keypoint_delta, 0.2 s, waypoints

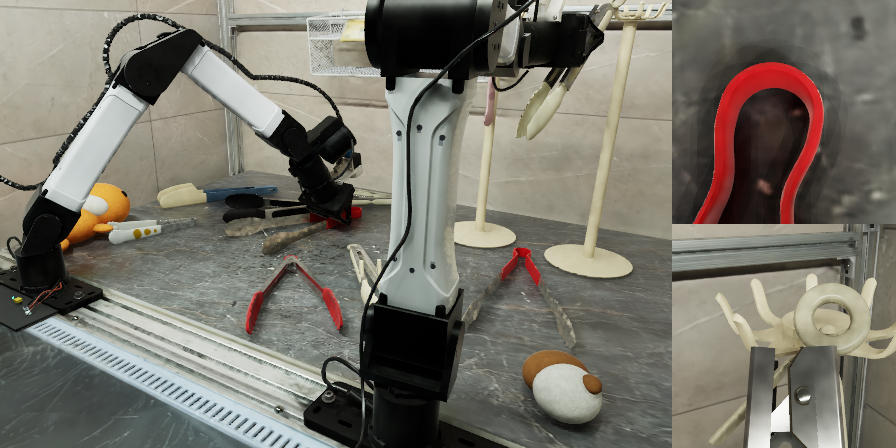R 360 3 792, 87 -6 50, 50 -2 -87, 34. L 10 358 1013, 36 79 50, 79 2 -61, 27. Camera 372, 0 34 94, 100 0 0

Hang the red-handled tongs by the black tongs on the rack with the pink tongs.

R504504500516499471482500530 L501508501505499498498500503
